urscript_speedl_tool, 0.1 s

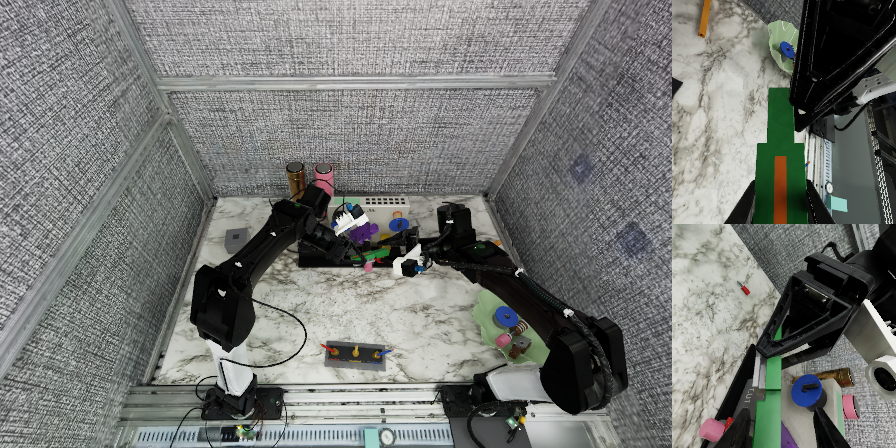R 120 628 418, -93 34 16, -19 -80 56, 42. L 57 648 410, 84 50 -21, 17 -61 -77, 30. Camera 887, 0 78 63, 100 1 0

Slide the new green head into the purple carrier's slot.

speedl(in_tool([0.001, 0.003, -0.002, 0.02, 0.01, 0.02]), a=5) # right
rq_move(138) # right
speedl(in_tool([0.000, 0.000, 0.000, 0.00, 0.00, 0.00]), a=5) # left
rq_move(255) # left
